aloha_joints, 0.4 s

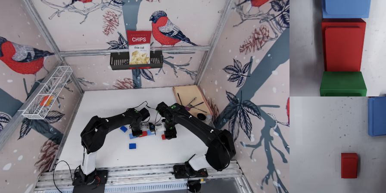R joints 32 82 68 -77 2 -61, 200 -183 138, 0 -1 -100, 100 4 0, 73. L joints -48 117 87 -60 0 31, 248 20 44, 0 1 -100, -98 -17 0, 31. Camera -125 -28 871, 66 -2 -75, -5 -100 -2
[-0.840, 2.038, 1.510, -1.047, -0.007, 0.543, 0.35, 0.559, 1.435, 1.190, -1.335, 0.032, -1.064, 0.82]

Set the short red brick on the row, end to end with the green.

[-0.837, 2.041, 1.506, -1.041, -0.007, 0.546, 0.82, 0.558, 1.435, 1.190, -1.335, 0.032, -1.064, 0.75]
